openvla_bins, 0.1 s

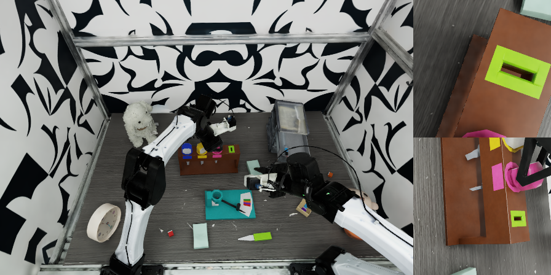R 168 120 769, -57 -9 82, 4 -100 -8, 29. L 42 29 929, 44 42 79, 38 72 -59, 40. Camera 889, 0 -63 -78

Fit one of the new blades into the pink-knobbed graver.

128 128 128 128 128 128 86 128 130 129 128 128 128 0
